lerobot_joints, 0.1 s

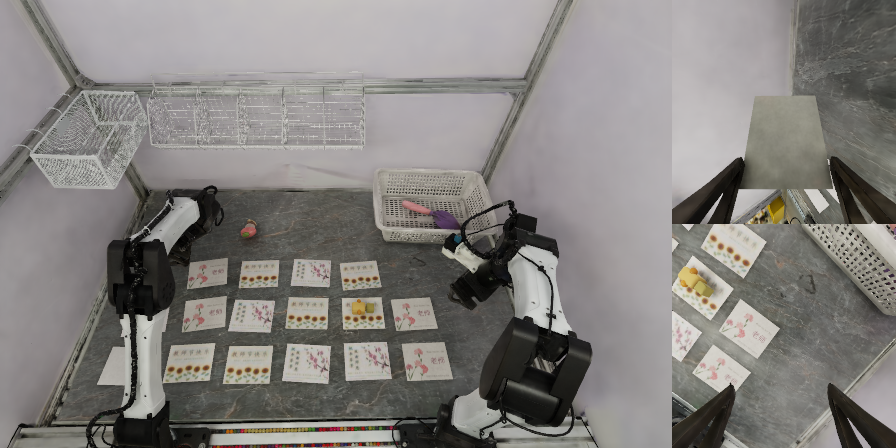R joints -23 89 74 -67 -17 -62, 299 -376 142, 25 22 -94, 64 -76 -1, 91. L joints -5 136 116 -87 -55 -18, 421 412 111, -10 83 -54, 3 -54 -84, 88. Camera -109 -56 883, 63 -2 -78, -2 -100 1
{"right_j1.pos": -23.3, "right_j2.pos": 88.8, "right_j3.pos": 73.7, "right_j4.pos": -66.7, "right_j5.pos": -17.1, "right_j6.pos": -62.3, "right_grip.pos": 99, "left_j1.pos": -4.6, "left_j2.pos": 135.7, "left_j3.pos": 116.2, "left_j4.pos": -87.2, "left_j5.pos": -55.4, "left_j6.pos": -18.4, "left_grip.pos": 96}

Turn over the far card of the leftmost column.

{"right_j1.pos": -23.3, "right_j2.pos": 88.8, "right_j3.pos": 73.7, "right_j4.pos": -66.7, "right_j5.pos": -17.1, "right_j6.pos": -62.3, "right_grip.pos": 100, "left_j1.pos": -3.2, "left_j2.pos": 132.3, "left_j3.pos": 111.4, "left_j4.pos": -81.8, "left_j5.pos": -58.2, "left_j6.pos": 24.4, "left_grip.pos": 93}
